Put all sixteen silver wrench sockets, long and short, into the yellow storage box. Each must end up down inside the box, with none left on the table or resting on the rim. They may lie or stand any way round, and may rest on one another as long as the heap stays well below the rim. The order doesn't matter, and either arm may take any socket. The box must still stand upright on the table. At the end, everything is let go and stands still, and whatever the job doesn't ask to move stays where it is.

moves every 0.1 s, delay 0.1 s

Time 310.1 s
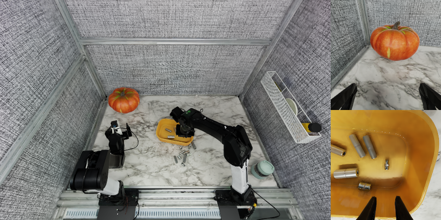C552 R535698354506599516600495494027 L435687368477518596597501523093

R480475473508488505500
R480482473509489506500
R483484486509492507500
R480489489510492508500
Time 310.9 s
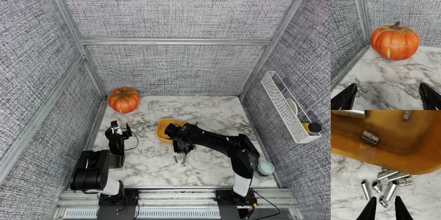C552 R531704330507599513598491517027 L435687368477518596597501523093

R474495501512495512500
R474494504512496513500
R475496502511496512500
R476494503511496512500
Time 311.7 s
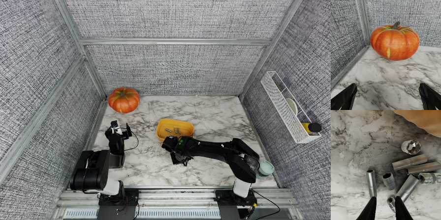C552 R528712322504599515596492526028 L435687368477518596597501523093

R478490508509499511500
R479490508509500511500
R479491508509500510500
R480489510509500510500
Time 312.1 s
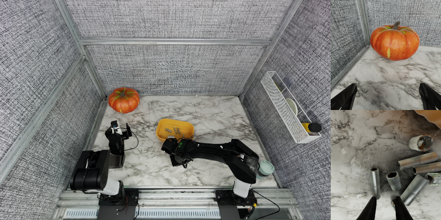C552 R527714321503599515596493528028 L435687368477518596597501523093

R481488511509501510500
R483487512508501509500
R484487512508501509500
R484487513508501509500
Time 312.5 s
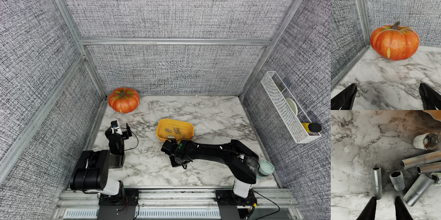C552 R526714320502599516596494528028 L435687368477518596597501523093

R484487512508501509500
R485487512508501508500
R488488510507501507500
R491491507505500505500
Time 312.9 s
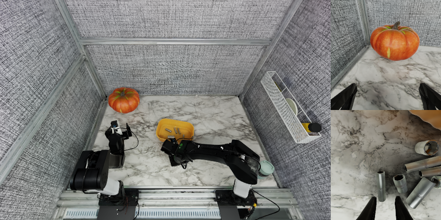C552 R524712322497598520596497527028 L435687368477518596597501523093

R495495504502500502500
R499499501
hold
hold
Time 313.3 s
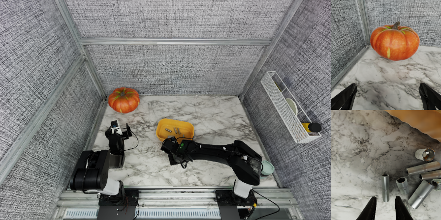C552 R522711323495597523596499527028 L435687368477518596597501523093

R499505499
R497508500500501500500
R497508500
R498512499
R500515499
R502518498
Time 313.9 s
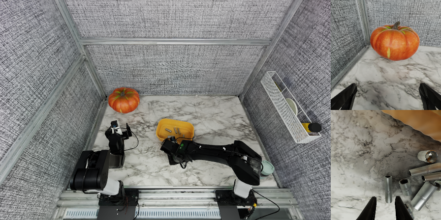C552 R521711324493597524596501526028 L435687368477518596597501523093

R503520498498501497500
R503519498498501497500
R503516499498500497500
R503513498
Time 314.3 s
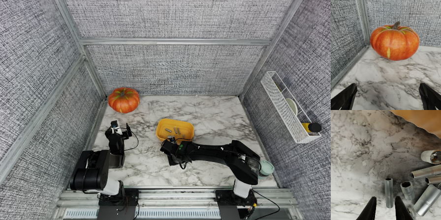C552 R521713324493597524597501526028 L435687368477518596597501523093

R503512498
R504512498498500497500
R504512498498500497500
R504510498
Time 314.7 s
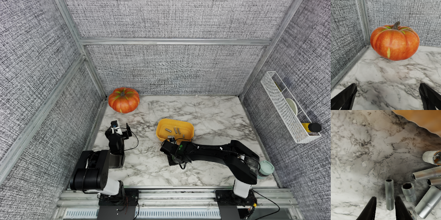C552 R521714324494597523597500526028 L435687368477518596597501523093

R502506498
hold
hold
hold
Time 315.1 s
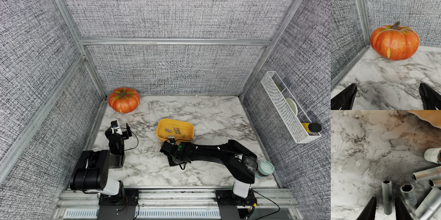C552 R522716323495597522597499526028 L435687368477518596597501523093

R500500500500500500473
R500500500500500500473
R500500500500500500489
R500500500500500500490
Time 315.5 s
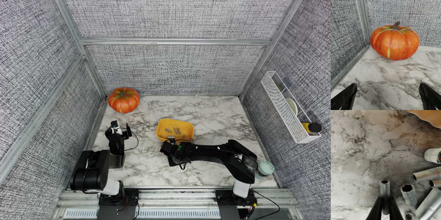C552 R522716323495597523597499526012 L435687368477518596597501523093

R500500500500500500490
R501491500
R501481500
R501464503501502501490
R500448507503503502490
R502435517505505503490
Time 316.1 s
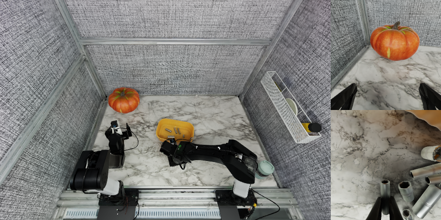C552 R522712323497598522597497525011 L435687368477518596597501523093

R508430525506507503490
R516443533506508502490
R523457539505509500490
R525468538505507499490
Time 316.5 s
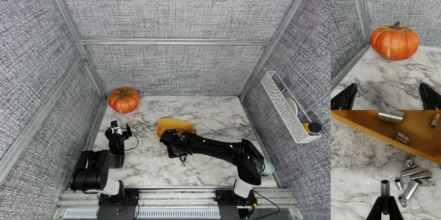C552 R522698330494596526598501519011 L435687368477518596597501523093

R522477540505505499490
R518485542506504500490
R517491544506504500490
R515501545506504499490
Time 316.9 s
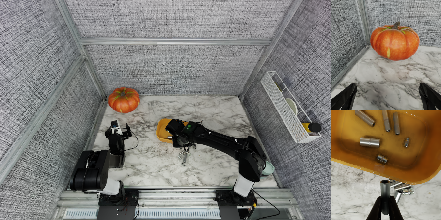C552 R529693342497596529599500511011 L435687368477518596597501523093

R512508545506503500490
R510511545507503501490
R508515541508503502490
R506517536508502502490
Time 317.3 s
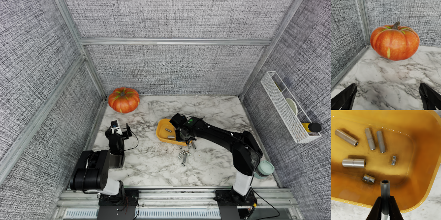C552 R534698353501595531600498505011 L435687368477518596597501523093

R504519528507501501490
R503517524505501501490
R502509519505501501490
R502507516505501501490
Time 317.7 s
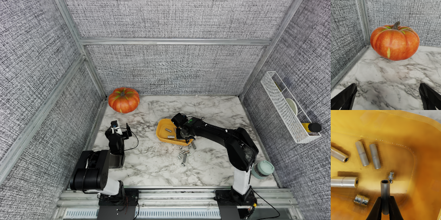C552 R535706360501594534600498502011 L435687368477518596597501523093

R502507511504500501490
R502508509503500500490
R503509509
R503507509
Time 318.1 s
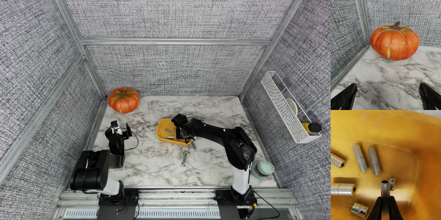C552 R535709361500594535600499502011 L435687368477518596597501523093

R504507509
R504507508
R503505508
R503502508
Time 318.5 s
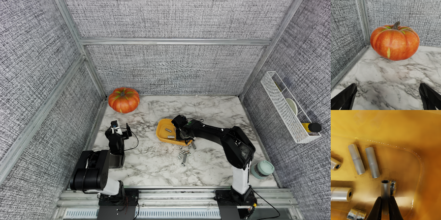C552 R535712362500594535600499502011 L435687368477518596597501523093

R503499508
R503498507
R504498507
R503498506
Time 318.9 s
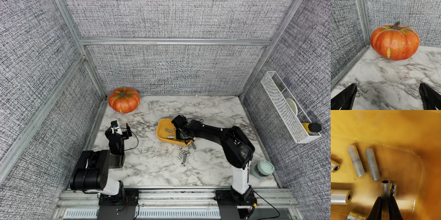C552 R535712363500593536600499502011 L435687368477518596597501523093

R502499504
hold
hold
hold
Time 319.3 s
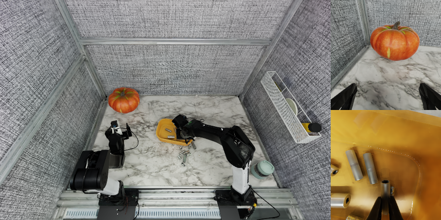C552 R536712364500593537600499502011 L435687368477518596597501523093

hold
R500491499500500500515
R500483499500500500515
R499468496500496499513
R497453494501493499500
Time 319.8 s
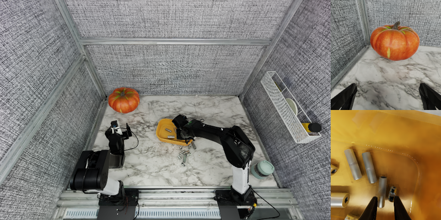C552 R536712363501593536600498502025 L435687368477518596597501523093

R493440481501488499500
R491433469501484499500
R489445457500482498500
R487461450500481497500
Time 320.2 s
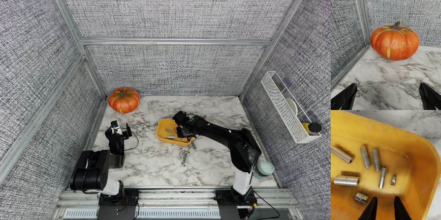C552 R535698359499593537599496512025 L435687368477518596597501523093

R490477451499484496500
R494494451498485495500
R496503452498485495500
R498502463499488497500
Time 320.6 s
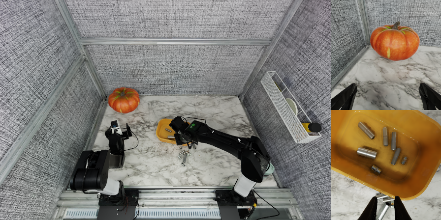C552 R531693345496593536595493529025 L435687368477518596597501523093

R496506468500489499500
R493508472501489500500
R493506478501491501500
R491508482502491502500
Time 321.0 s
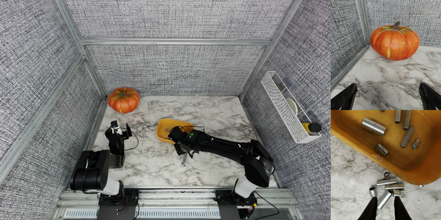C552 R531700334498594533590488542025 L435687368477518596597501523093

R491507487502493503500
R492510487502493503500
R491506489502493503500
R492504492502494503500
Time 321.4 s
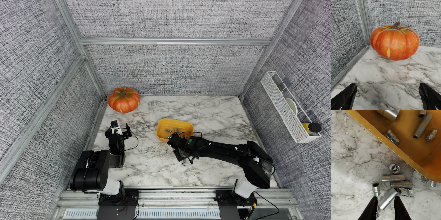C552 R531705330497594533588487546025 L435687368477518596597501523093

R492503494502495503500
R493503495501496503500
R494503495501497502500
R495504494500497502500
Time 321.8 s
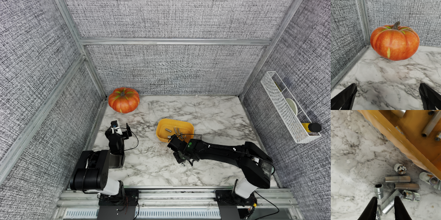C552 R530708330494594534586487549025 L435687368477518596597501523093

R495506493500497501500
R496508493500496501500
R496505494500497501500
R496503495
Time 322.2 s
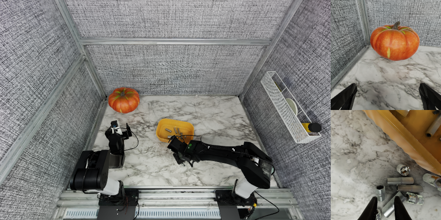C552 R530709329493594534585488551025 L435687368477518596597501523093

R496501495
R496501495
R497501494
R498501494
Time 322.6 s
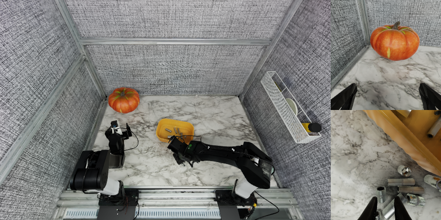C552 R529710329492593535585488551025 L435687368477518596597501523093

R498501495
R500501497
hold
hold
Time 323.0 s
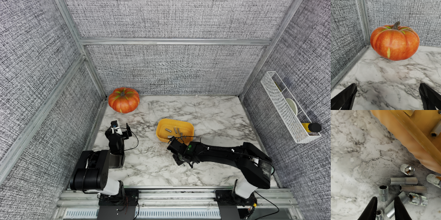C552 R529710328492593535584488552025 L435687368477518596597501523093

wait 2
R499503499499494500500
R499506499499489500500
R499508499499490500500
R499507502500494501500
R497506503501497502500
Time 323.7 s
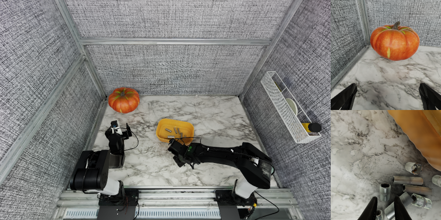C552 R529712326491594532580488559025 L435687368477518596597501523093

R497507504
R498509503
R499508504
R499505504
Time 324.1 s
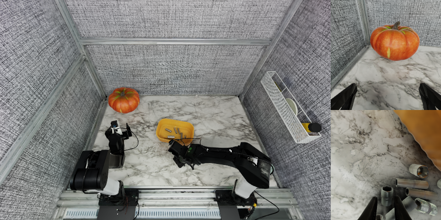C552 R529715326489594533579488561025 L435687368477518596597501523093

R499502504
R498500504
R499500503
R500501503
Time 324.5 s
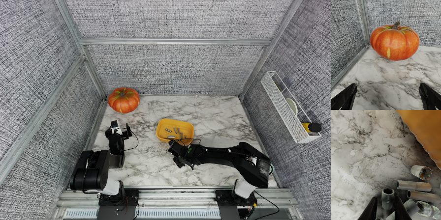C552 R528716327489594533579488561025 L435687368477518596597501523093

R500501503
R500500502
hold
hold
hold
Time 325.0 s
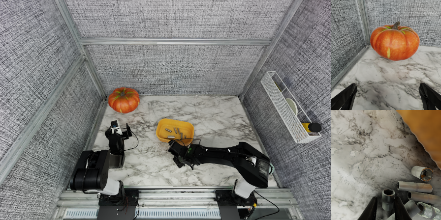C552 R528716327488594533579488561025 L435687368477518596597501523093

hold
hold
hold
R500500500500500500475
R500500500500500500475
